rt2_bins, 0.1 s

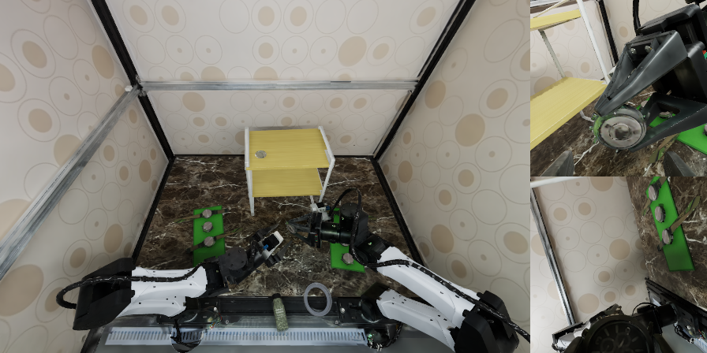R 204 -44 229, 26 93 -25, -23 -19 -95, 45. L 176 -4 229, 65 -76 -3, -74 -62 -26, 62. Camera -119 53 876, 64 0 -77, 0 -100 1

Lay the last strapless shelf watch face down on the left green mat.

0 128 128 129 129 128 128 148 128 128 128 128 128 128 85
